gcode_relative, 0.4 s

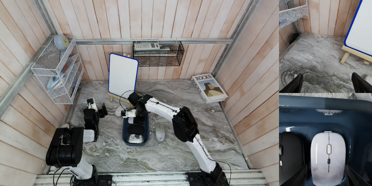R 357 67 32, 7 21 -98, 100 -4 7, 63. L 419 328 117, 96 10 -27, 12 -99 7, 85. Camera -104 60 881, 63 -2 -77, -3 -100 0

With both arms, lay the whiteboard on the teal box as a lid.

T1 G91 G1 X13.5 Y1.6 Z54.3 A5.7 B-1.6 C-3.2 S61.5
T2 G91 G1 X41.5 Y-27.8 Z59.3 A-8.4 B-11.6 C-22.5 S56.2
